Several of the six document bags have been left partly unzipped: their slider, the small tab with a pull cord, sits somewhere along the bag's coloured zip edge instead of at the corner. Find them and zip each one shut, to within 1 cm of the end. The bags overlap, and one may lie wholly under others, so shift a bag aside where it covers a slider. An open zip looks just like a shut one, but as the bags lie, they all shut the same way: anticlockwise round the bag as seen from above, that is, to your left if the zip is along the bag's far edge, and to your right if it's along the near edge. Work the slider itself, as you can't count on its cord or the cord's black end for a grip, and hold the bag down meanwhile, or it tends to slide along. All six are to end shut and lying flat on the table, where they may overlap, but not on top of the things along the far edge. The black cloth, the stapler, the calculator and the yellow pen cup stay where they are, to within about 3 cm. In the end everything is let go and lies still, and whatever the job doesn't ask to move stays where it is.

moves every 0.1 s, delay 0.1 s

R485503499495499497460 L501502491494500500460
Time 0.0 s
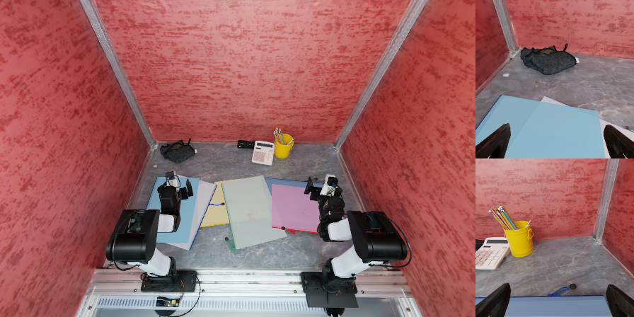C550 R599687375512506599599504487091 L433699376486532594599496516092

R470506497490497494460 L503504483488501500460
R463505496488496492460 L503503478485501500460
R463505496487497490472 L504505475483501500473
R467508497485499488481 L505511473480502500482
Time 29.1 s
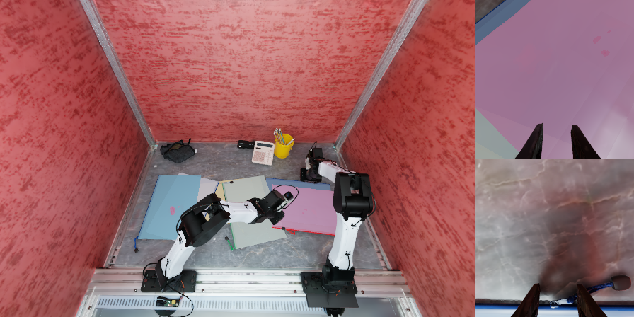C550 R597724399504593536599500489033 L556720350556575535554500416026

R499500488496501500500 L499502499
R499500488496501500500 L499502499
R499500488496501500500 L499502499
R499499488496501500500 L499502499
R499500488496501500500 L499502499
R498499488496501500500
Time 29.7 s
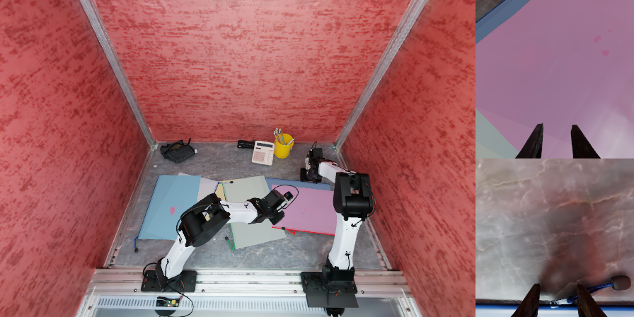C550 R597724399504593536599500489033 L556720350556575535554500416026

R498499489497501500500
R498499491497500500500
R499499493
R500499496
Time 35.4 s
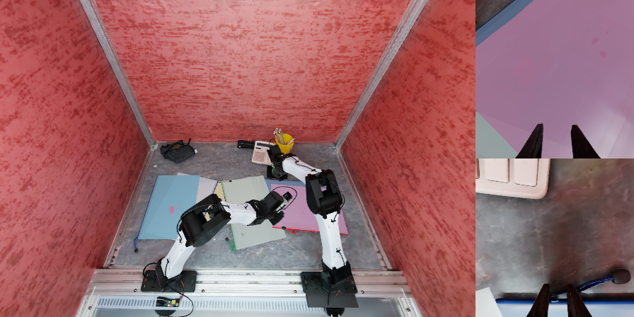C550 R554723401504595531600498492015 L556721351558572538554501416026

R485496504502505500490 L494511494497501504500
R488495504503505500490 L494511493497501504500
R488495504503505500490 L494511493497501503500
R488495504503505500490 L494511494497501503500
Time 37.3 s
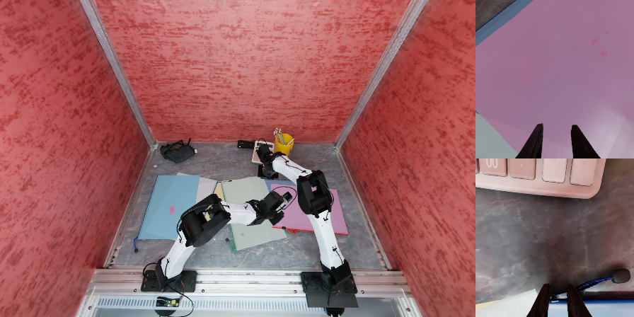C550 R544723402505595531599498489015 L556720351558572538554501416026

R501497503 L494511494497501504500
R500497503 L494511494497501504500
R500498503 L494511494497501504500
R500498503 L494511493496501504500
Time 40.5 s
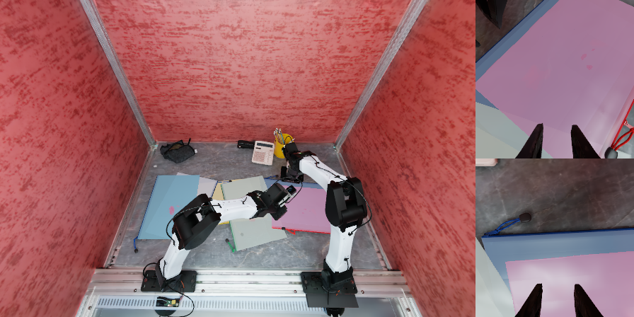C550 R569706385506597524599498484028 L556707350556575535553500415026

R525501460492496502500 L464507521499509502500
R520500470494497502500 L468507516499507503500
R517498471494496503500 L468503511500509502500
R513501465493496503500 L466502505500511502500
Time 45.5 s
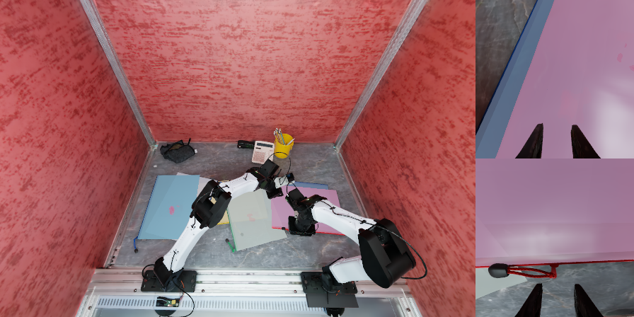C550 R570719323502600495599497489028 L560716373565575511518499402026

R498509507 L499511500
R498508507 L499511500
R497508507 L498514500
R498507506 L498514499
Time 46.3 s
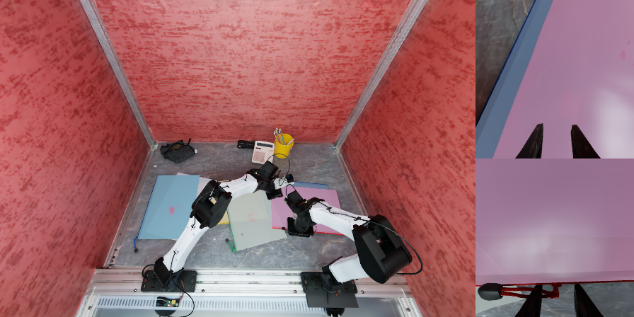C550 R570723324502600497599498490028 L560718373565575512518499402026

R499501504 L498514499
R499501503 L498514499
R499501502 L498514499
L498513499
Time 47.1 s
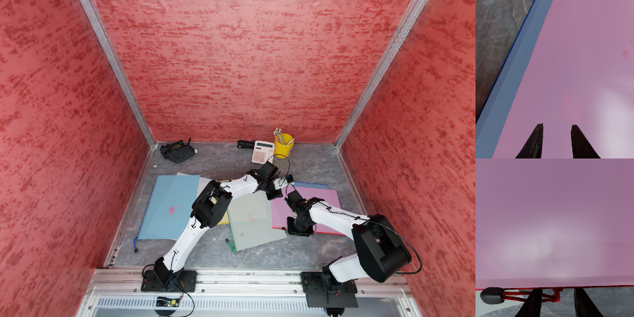C550 R570723325501600498600499490028 L560720373565575511518499402026

L499504500
L499502500
hold
hold
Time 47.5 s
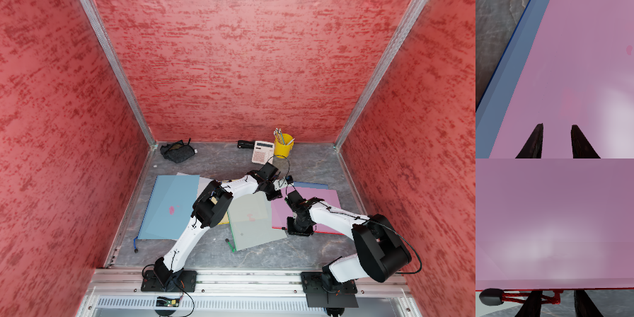C550 R570723325501600498600499490028 L560721373565575511518499402026

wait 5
R500500500500500500471
R500500500500500500471
R500500500500500500489
R500500500500500500493
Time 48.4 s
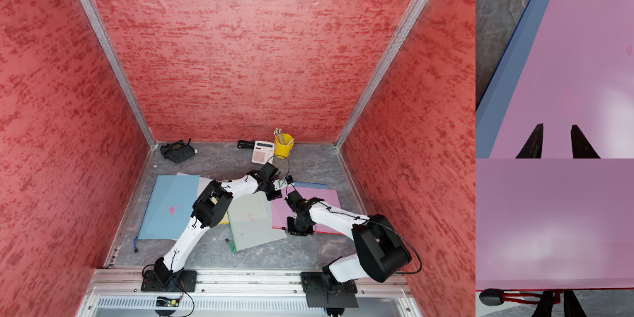C550 R570723325501600498600499490008 L560721373565575511518499402026

R500500500500500500493
R500500500500500500493
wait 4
R500498500 L498507498
R500497500 L497512497
R501497500 L496512497
R502497501 L495512497
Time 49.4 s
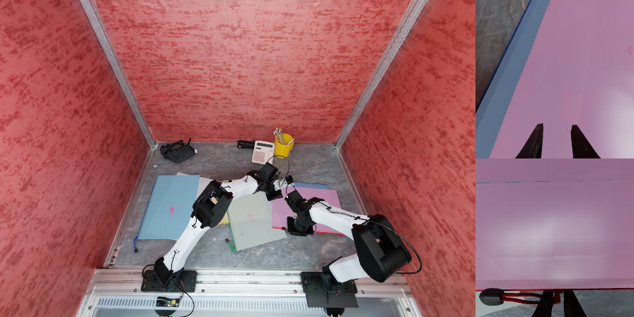C550 R570723325501600498599499490008 L560721373566574511518499402026

R505497500 L494511497499500503500
R507497500 L494511496499500504500
R512497499 L493511496498500504500
R515497499 L493511496498499504500
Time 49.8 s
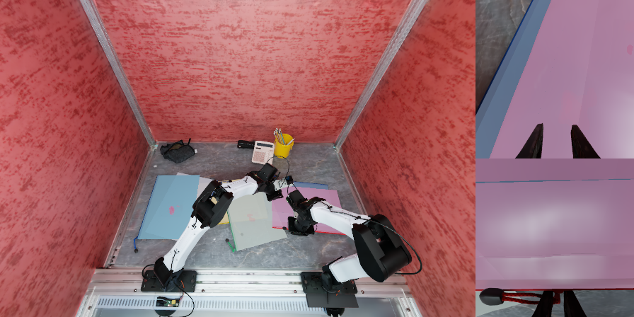C550 R571723325500600497599499490008 L561721373567573512517500402026

R520497498 L493511496498499504500
R522497498 L493510496498499504500
R529497497 L493510496498499504500
R535497497 L493508496498499504500
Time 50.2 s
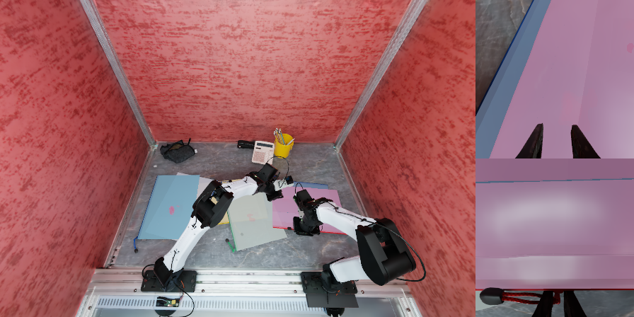C550 R577723325500600497599499490008 L561721373568573512517500401026

R539498496 L494508496498500504500
R540498496 L494507497498500504500
R540498496 L494507497498499504500
R540498496 L494507497498499504500
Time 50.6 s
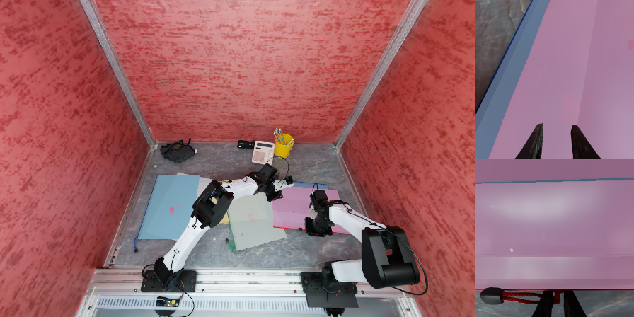C550 R590723324500600497599499490008 L561722373568573512517500401026

R539498497 L494507497498499504500
R539497497 L494507497498499504500
R539497497 L494507497498499504500
R539497498 L494507497498499503500
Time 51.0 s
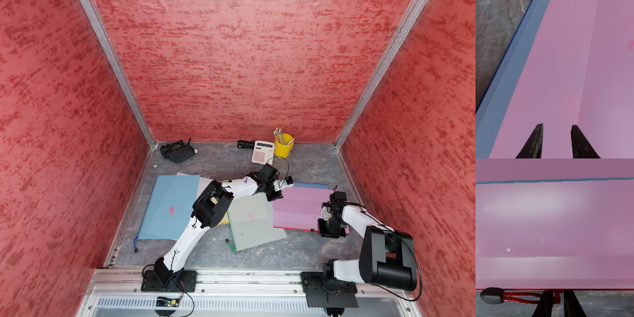C550 R603723323500600498599500489008 L561722373568573512517500401026

R539497499 L494507497498499503500
R539497499 L494507497498499503500
R526497500 L494507497497499504500
R524497501 L494507497497499504500
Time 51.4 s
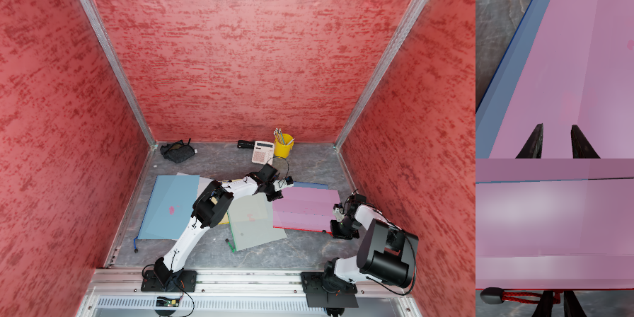C550 R616723322500600498599500489008 L561722373568573512517501401026

R522497501 L494507496497499504500
R525497501 L495506496498499503500
R517497502 L495507496497499503500
R514497502 L494507497497499504500
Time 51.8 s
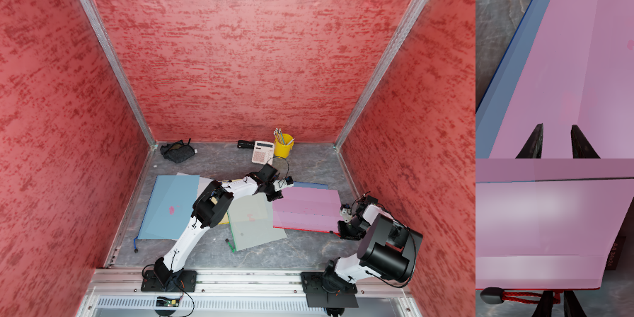C550 R623723321500600498599500489008 L561722373568573512517501401026

R512497503 L494507497497499504500
R513497503 L494506497498499503500
R513497503 L495507496497499503500
R511497503 L495507496497499504500
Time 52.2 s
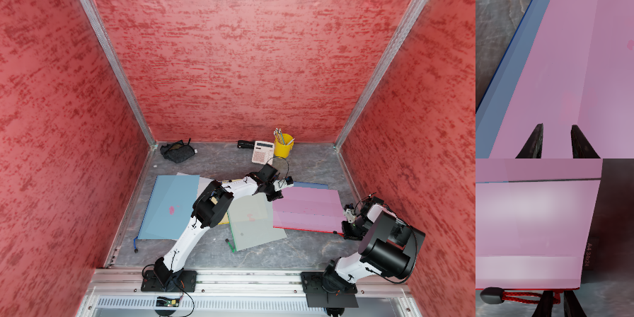C550 R626723321500600497599500489008 L561722373568573512517501401026

R511497503 L495507496497499504500
R511497503 L494507497497499504500
R510497503 L494507497497499504500
R508497503 L494506497498499503500
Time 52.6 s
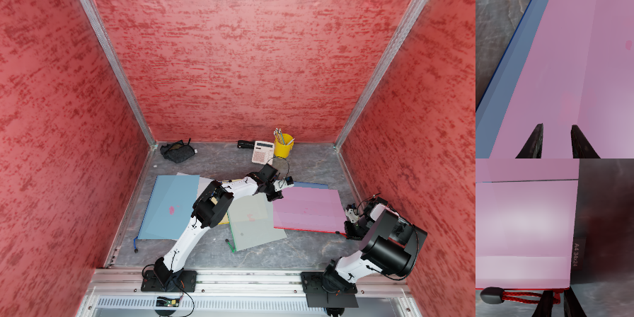C550 R629723321500600498600500491008 L561722373568573512517501401026

R505497502 L495507496497499503500
R504497502 L494507497497499503500
R504497502 L494507497497499503500
R504497502 L494507497497499503500
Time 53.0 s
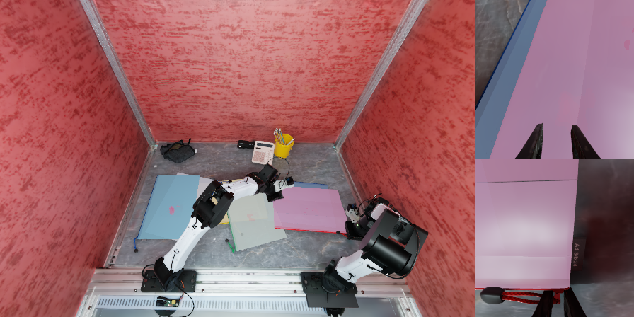C550 R630723321499600498600500491008 L561722373568573512516501401026

R503497502 L494507497497499503500
R502498501 L494507497497499503500
R502498500 L494507497498499503500
R502499500 L494507497498499503500
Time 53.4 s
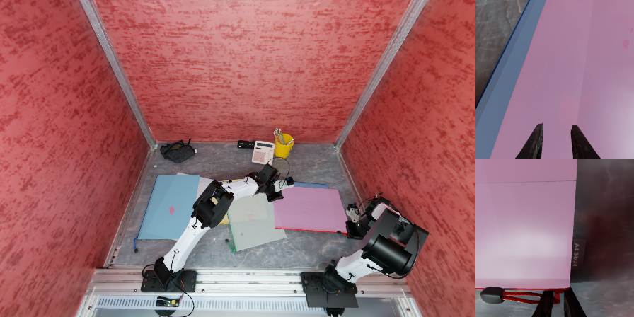C550 R630722322499600498600500492008 L561722373568573512516501401026

L494507498497499503500
L494507498497499503500
L494507498497499503500
L494506498497499503500
L497501498497499503500
L500496499497499503500
L500486499498499503500
L501476500
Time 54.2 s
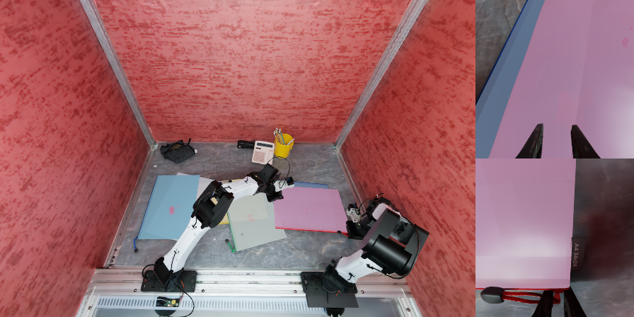C550 R631722322499600498600501491008 L561722372566574511516499401026

L503466503
L505457505
L498452496501499501500
L491448487502499503500
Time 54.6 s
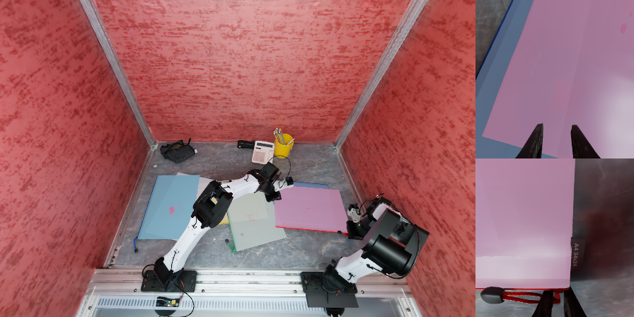C550 R631722321499600498599501489008 L557722370559580507518495402026

L487444482503499505500
L486442477504500503500
L490440478506501499500
R498500500500497500493 L491439479508501497500
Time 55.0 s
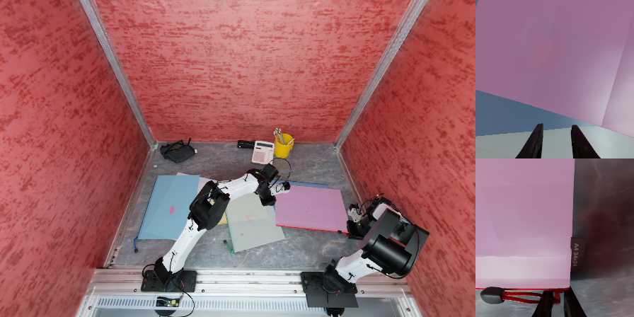C550 R631722321499600498599500488008 L546721361542591501521491403026

L503440493510500492500
L506442495511500490500
L505445493511500490500
L499447486510500491500
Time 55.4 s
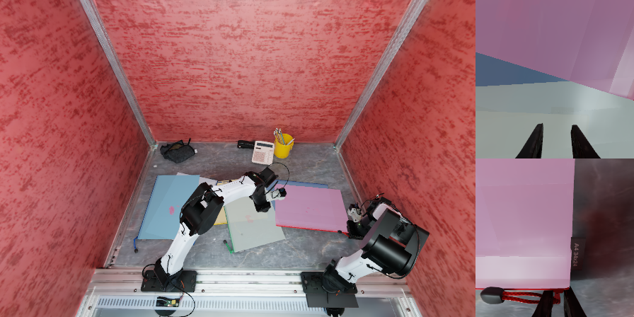C550 R631722322500600498599500488008 L537719351532595498521491403026

L509446495510500488500
L510447495511500488500
L508451494510499488500
L500454486509499490500
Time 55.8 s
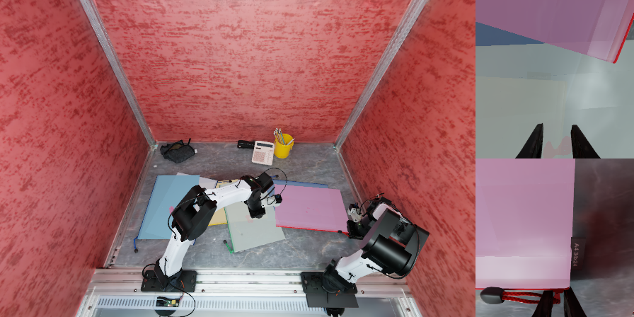C550 R631722322500600499599500489008 L529716343524597497521491403026

L509454494510499488500
L510455495510499488500
L508459493510498488500
L501463485509498490500
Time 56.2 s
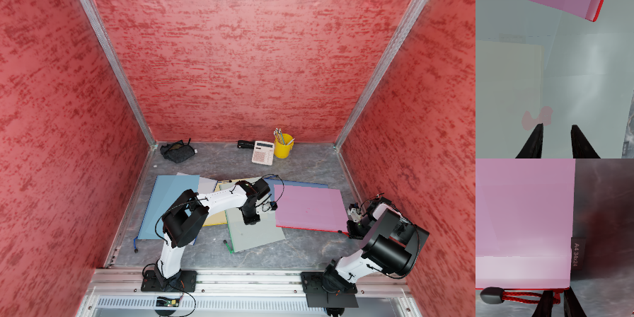C550 R631722322500600499599500490008 L521715335518598496521492403026

L509462493509498488500
L511463494509498488500
L509467493509498489500
L501470485508498491500
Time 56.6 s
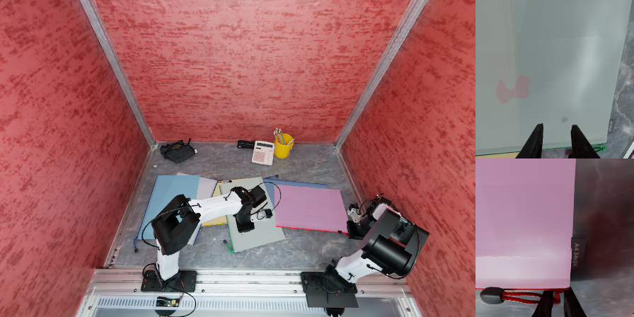C550 R631722321500600498599500490008 L513714326511599496522493403026

L510469493508498489500
L510472493508497489500
L508476492507497490500
L504480487507497491500
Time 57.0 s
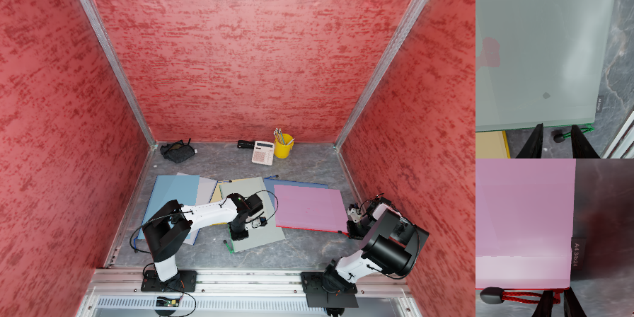C550 R631722321500600498599500490008 L506714318503600495522495403026

L511478492507497489500
L515480497507497489500
L518482500507497489500
L519485500507497489500
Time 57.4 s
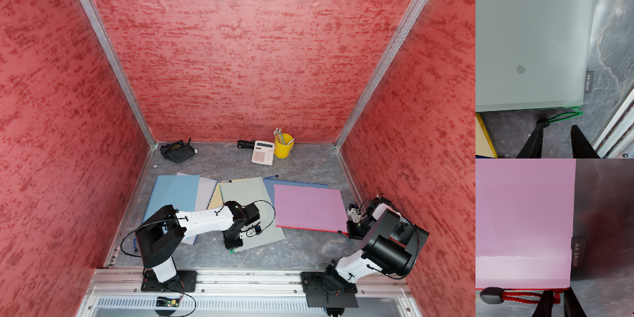C550 R631722322500600498599500490008 L499716311495600494523496403026

L520485500506497489500
L522483503506497487500
L525482505507497486500
L525483505507497486500
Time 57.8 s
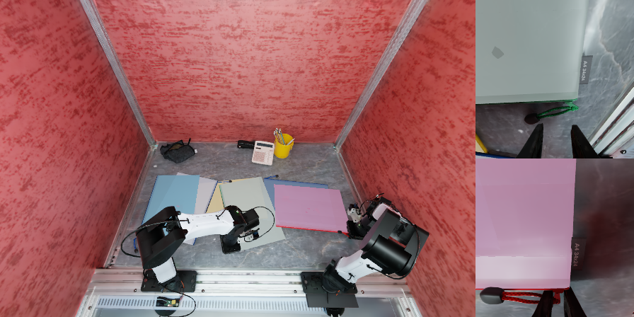C550 R631722322500600498599500490008 L495718308489599494523496403026

L526483505506498486500
L526484505506498486500
L526484505506498486500
L528483506506498485500
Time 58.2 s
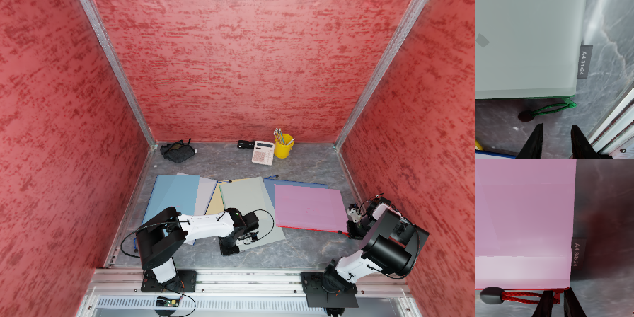C550 R631722322500600498599500490008 L494719306486599494524497403026

L530482508506498484500
L531481510506498483500
L532481510506498483500
L532481510506498483500
L532481510506498483500
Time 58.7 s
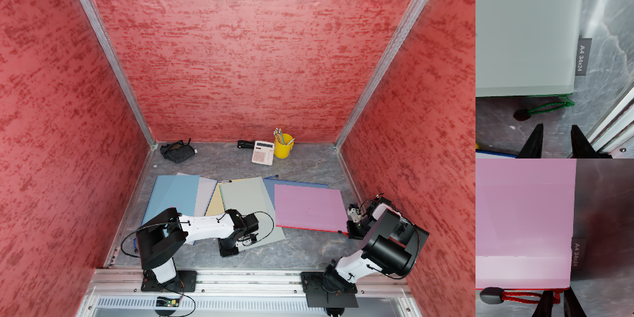C550 R631722322500600498599500490008 L493719305485599494524498403026

L531483510506498484500
L527487510505499487500
L521492507503499491500
L512497503501500494500
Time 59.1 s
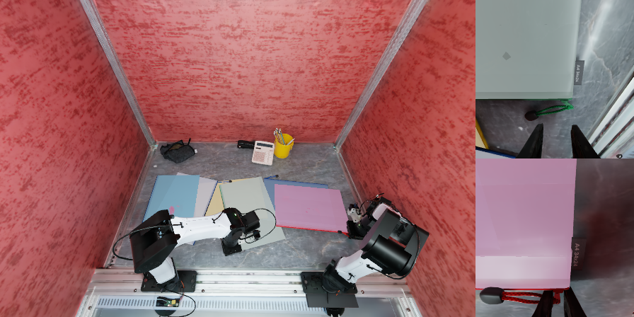C550 R631722322500600498599500490008 L498715308495600499525501403026

L505499500
hold
hold
L498501499
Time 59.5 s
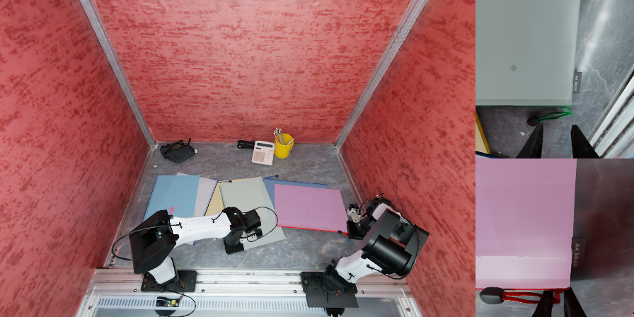C550 R631722322500600498599500490008 L501714308499600500526500403026

L498501499
L498501499
L498501499
L498501500
L498501499
L498501500
L498501500
L495507496
L492512492
L490516489
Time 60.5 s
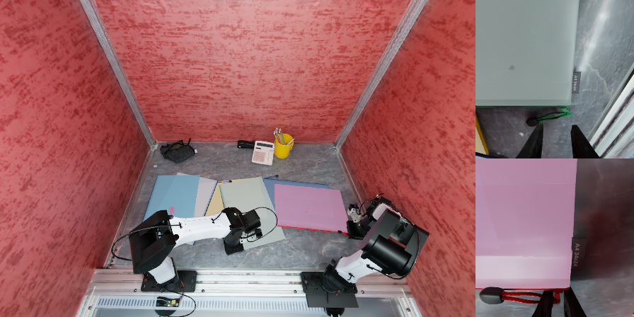C550 R631722321500600498599500490008 L500715308499600500526500403026

L493516489
L498511494
L502508498
L505507501501498498500
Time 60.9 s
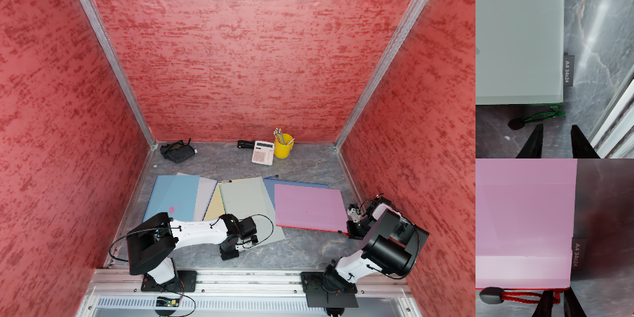C550 R631722321500600498599500490008 L496720304497600499524499403026

L504508501
L503510501
L503511500
L504512501
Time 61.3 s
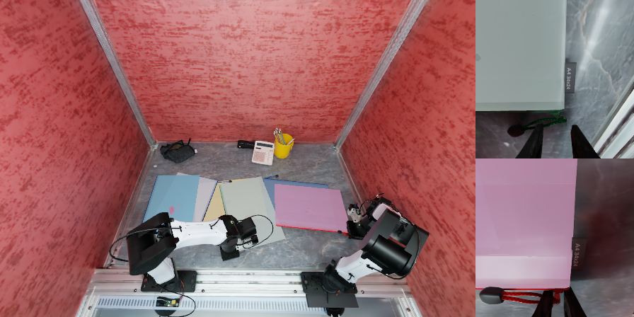C550 R631722321500600498599500490008 L497721304499600500524500403026

L505511501
L505509500
L506507500
L509505501
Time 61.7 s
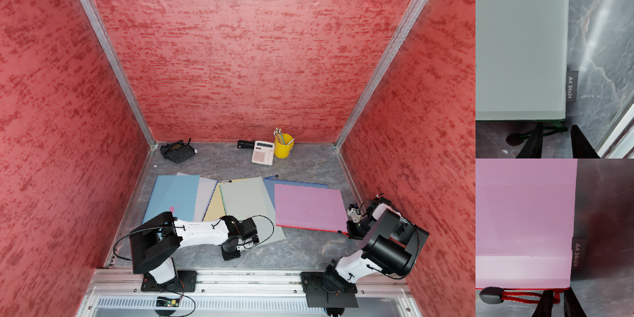C550 R631722321500600498599500490008 L498723305499600500524500403026

L509504502
L508502503
L506502502
L505502502
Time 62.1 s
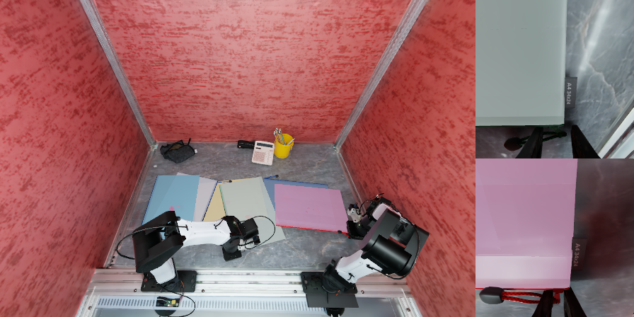C550 R631722321500600498599500490008 L499723305499600500524500403026

L505502502
L505502502
L504502501
L503501500
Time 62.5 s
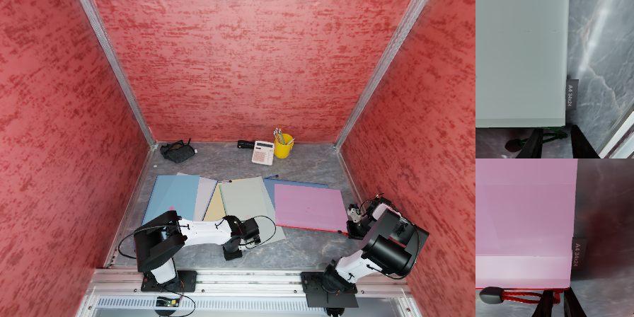C550 R631722321500600498599500490008 L500724305499600499525500403026

hold
hold
hold
hold
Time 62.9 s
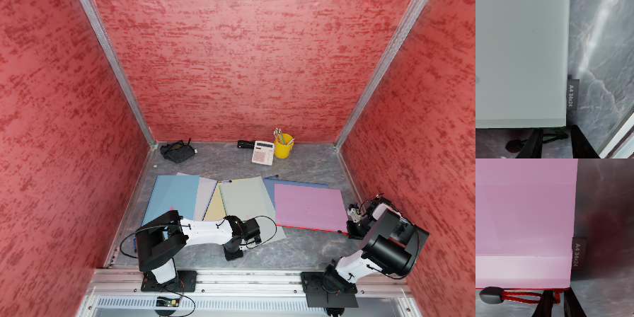C550 R631722321500600498599500490008 L500724305499600499526500403026

hold
L500500500500500500474
L500500500500500500474
L500500500500500500489
L500500500500500500489
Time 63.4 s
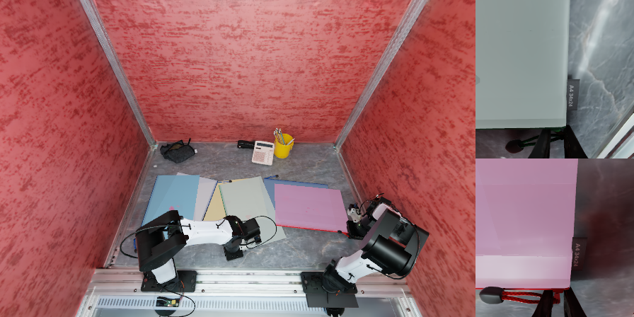C550 R631722321500600498599500490008 L500724305499600499526500403011

L500500501500500500489
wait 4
L498496500
L497491500
L494487500
L491483501
L482483501
L474484501
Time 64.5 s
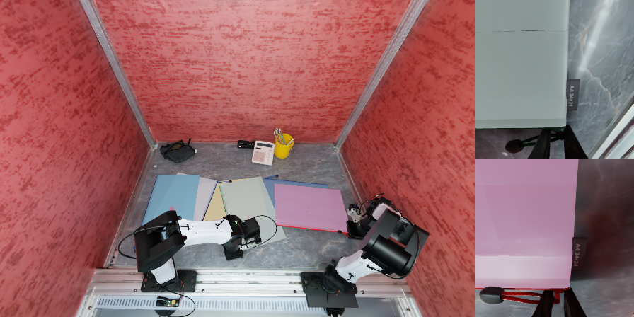C550 R631722321500600498599500490008 L500722305499600499526500403011

L461490504
L449496503499501503490
L444499505499502504490
L446499506499503503490
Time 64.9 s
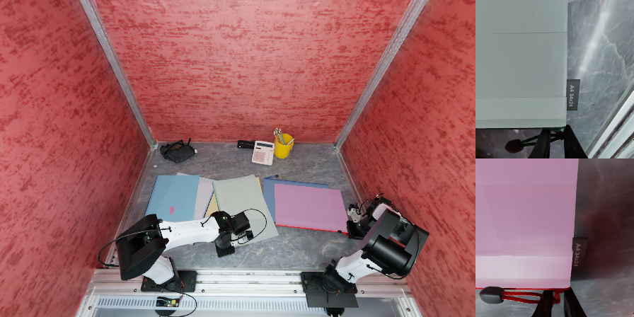C550 R631722321500600498599500490008 L491718307501600500528500404011

L456499505499504502490
L457500507499504502490
L456501509499505502490
L453501510499505502490
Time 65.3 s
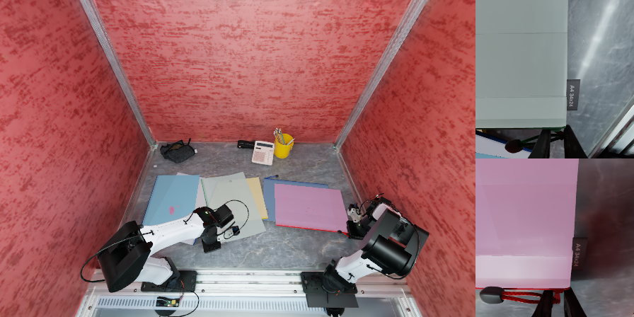C550 R631722321500600498599500490008 L478718311501600500530500405011

L453501511499506502490
L454501512499507502490
L456502513499507502490
L458502514499508501490
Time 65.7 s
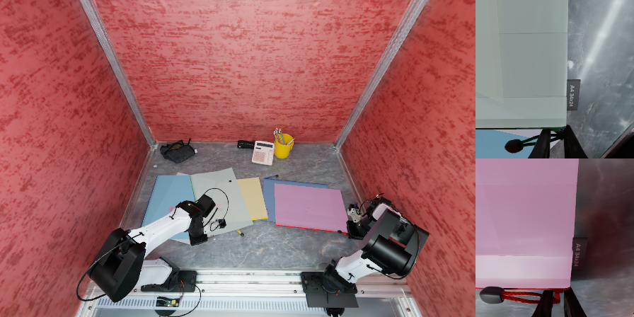C550 R631722321500600498599500490008 L464718318500600500532500405011

L461502514499508501490
L466502513499508501490
L475502511499508501490
L481501512500508500490
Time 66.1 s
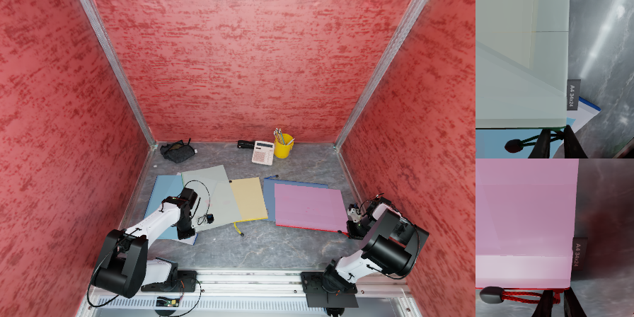C550 R631722321500600498599500490009 L452718322499600498531499405011

L484501512501506500490
L486502511501505500490
L489502509501504500490
L490502508501503500490
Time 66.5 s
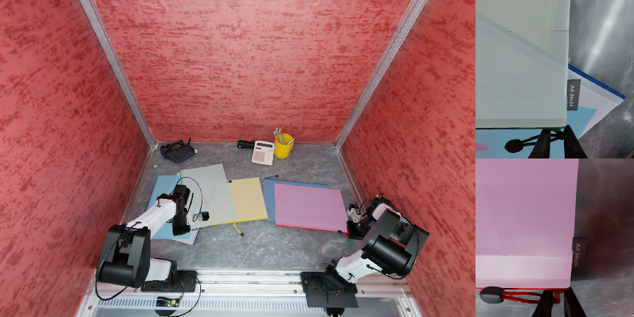C550 R631722321500600498599500490009 L447719326499600498528498404011

L492501506
L493502506
L494503505
L493504505
